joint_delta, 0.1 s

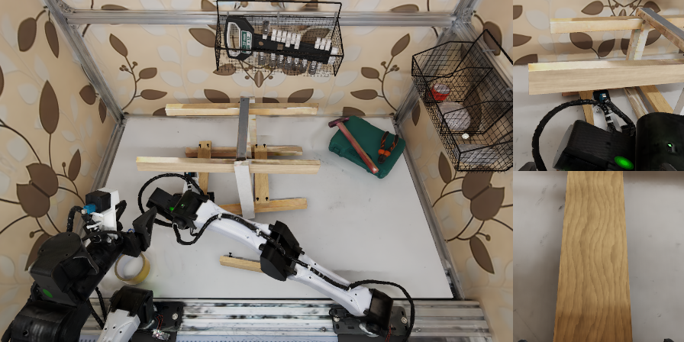R joints 66 165 163 -66 41 55, 341 192 52, 71 -2 -70, 3 -100 5, 74. L joints -9 18 51 -51 4 -3, 169 260 315, 93 -25 -28, -24 -97 7, 67. Camera -98 -1 873, 55 1 -83, 2 -100 0

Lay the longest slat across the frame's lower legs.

R500501500505501500501 L500500500500500500501
